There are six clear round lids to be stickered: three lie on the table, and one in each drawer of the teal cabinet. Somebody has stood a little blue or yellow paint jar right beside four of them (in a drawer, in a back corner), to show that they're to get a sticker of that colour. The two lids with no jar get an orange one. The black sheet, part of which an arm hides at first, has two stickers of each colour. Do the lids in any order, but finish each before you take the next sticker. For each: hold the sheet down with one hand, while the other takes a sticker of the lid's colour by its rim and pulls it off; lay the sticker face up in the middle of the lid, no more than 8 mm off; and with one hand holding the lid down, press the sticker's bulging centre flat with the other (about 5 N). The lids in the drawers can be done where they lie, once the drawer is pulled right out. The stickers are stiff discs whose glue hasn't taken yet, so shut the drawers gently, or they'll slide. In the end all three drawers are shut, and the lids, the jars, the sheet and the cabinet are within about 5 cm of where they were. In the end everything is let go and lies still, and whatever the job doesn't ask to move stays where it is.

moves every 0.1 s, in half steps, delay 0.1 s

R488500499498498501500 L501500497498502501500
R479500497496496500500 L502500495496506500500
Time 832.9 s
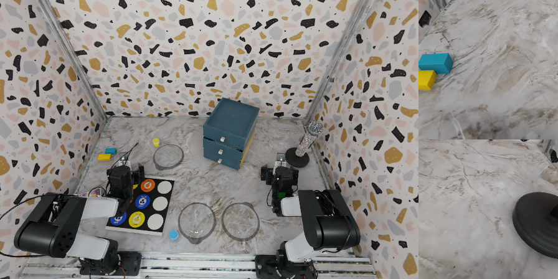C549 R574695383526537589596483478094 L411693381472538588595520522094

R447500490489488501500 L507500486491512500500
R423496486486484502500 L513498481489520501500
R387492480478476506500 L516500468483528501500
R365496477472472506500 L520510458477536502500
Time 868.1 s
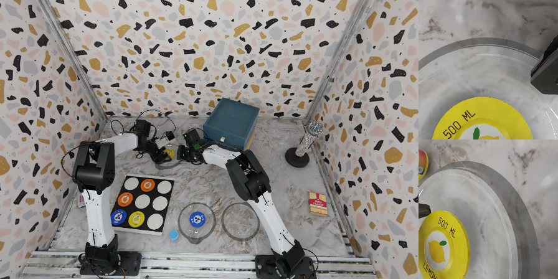C549 R461710406443572539581556516000 L450710407549582529548502412075

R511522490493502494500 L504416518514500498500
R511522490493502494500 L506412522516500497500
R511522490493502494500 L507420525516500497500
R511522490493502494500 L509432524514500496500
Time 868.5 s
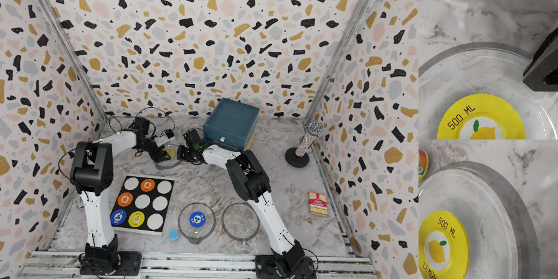C549 R461710406443572539581556516000 L449706407549582529548502412075

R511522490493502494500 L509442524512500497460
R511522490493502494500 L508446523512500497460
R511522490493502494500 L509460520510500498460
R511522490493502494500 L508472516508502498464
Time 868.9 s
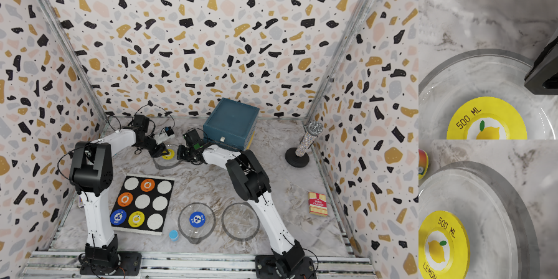C549 R461710406443572539581556516000 L449703407549582529548503413031

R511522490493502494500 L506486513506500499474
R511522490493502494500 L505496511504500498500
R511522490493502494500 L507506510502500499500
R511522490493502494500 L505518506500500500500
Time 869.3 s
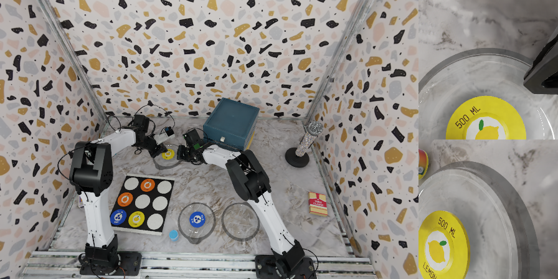C549 R461710406443572539581556516000 L449703407549582529548502413000

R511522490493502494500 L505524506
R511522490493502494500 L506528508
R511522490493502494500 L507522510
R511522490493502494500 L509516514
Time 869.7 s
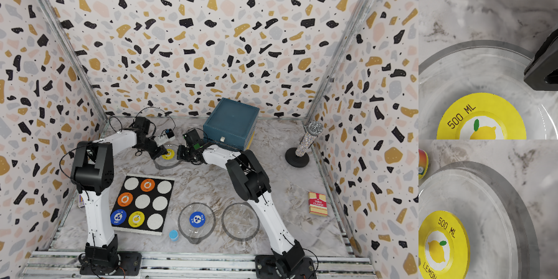C549 R461710406443572539581556516000 L449707406548583527549501413000

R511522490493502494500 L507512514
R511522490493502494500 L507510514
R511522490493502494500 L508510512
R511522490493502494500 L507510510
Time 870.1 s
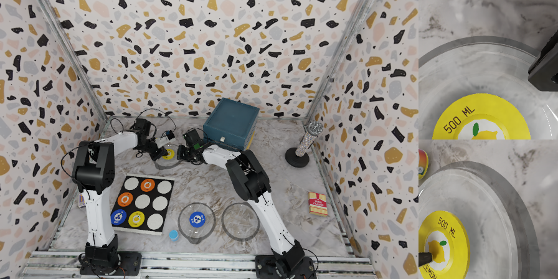C549 R461710406443572539581556516000 L449709407548583528549502413000

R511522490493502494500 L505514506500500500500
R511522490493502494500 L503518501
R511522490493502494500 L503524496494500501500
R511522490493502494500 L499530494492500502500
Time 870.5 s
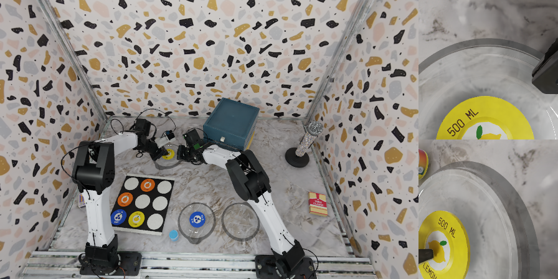C549 R461710406443572539581556516000 L449709407548583529549502413000

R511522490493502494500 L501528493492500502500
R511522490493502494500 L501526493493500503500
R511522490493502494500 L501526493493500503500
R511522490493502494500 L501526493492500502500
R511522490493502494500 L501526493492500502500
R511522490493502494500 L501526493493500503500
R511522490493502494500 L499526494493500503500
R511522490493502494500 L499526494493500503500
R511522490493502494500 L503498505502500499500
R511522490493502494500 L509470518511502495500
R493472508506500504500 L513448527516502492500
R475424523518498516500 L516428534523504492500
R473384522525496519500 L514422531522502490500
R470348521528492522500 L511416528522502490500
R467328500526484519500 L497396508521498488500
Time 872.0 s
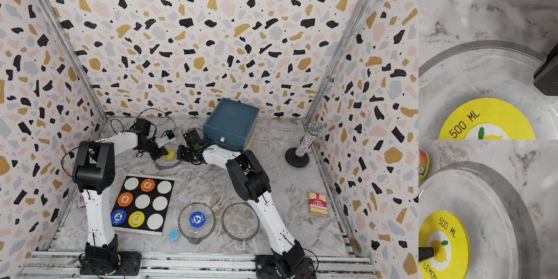C549 R461710406442572540581556516000 L449709408548583529549503413000

R466310483526478514500 L482374491523496487500
R454300449527466511500 L456374450521492488500
R445298424527458510500 L429388419517490490500
R431322391524448504500 L411418390512488492540
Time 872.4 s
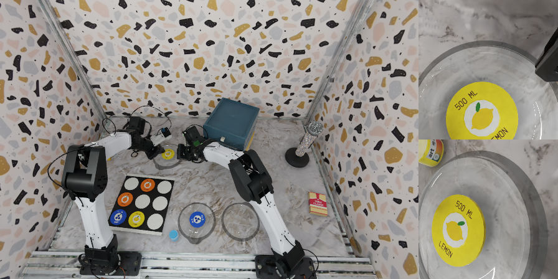C549 R461703402443574535582553523000 L445699402548580534552506414000

R427352368522444499500 L406436381510488493540
R432384360517442494500 L408452371509490496540
R437402357516442492500 L411460367510492498540
R446410362514444491500 L414468368509494500539
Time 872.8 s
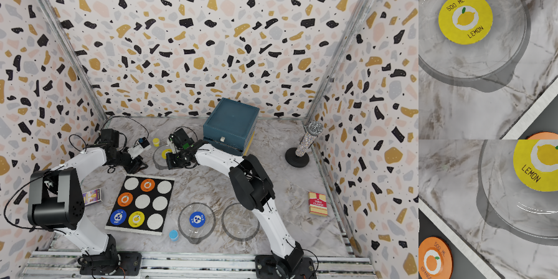C549 R452697381443580519577544545000 L427694381544581539562504422056

R449412367514446493500 L417472366507496501520
R453416385514452496500 L430486380504498500500
R459428398513456499500 L443498388504500500500
R467446425511464499500 L466514410504504498500
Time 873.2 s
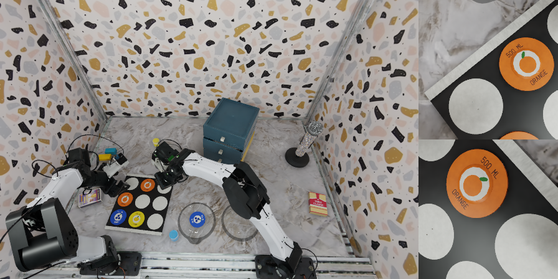C549 R447700358453588502568535564000 L411693360538582542570504429086

R474466446511472499500 L479522428504506498500
R477470471511480504500 L493516457506510499500
R478474486510486506500 L499506478511510499500
R474464497510492511500 L503492496513508500500
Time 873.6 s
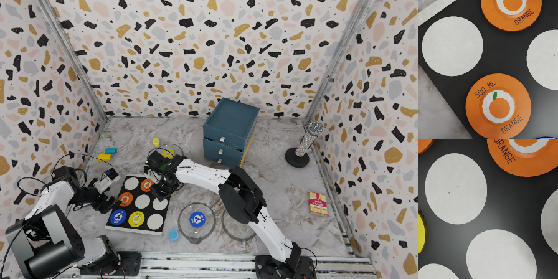C549 R447703347460592495561530573000 L405700347537584539571500430086

R473454504509496515500 L504484505513506500500
R471448505510496517500 L504480509515506499500
R470446503509496518500 L503478512515504499500
R471446505509498518500 L503478512515504499500
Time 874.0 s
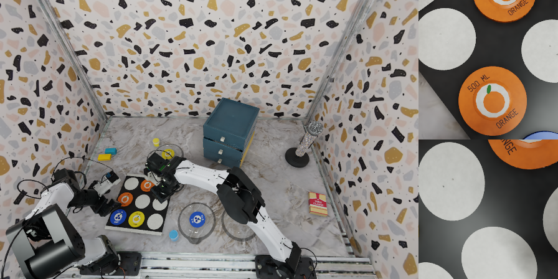C549 R447705347462592495560529575000 L405701346538585538570501429086

R471446505509498518500 L503478512513504499500
R471448505508498516500 L502482510511502499500
R475450503507498514500 L502488508508502498500
R480452505506500513500 L499492507
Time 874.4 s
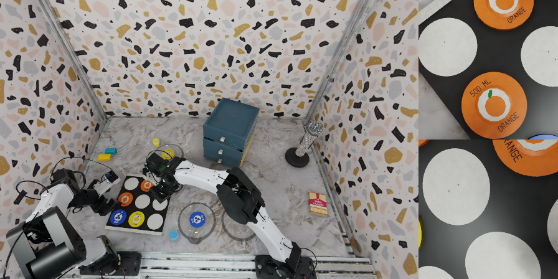C549 R446704347460592495559529575000 L406699347539583541569503428086

R485456505505500511500 L498494505
R489464505504500509500 L497496504
R495480503 L497498504
L496498502
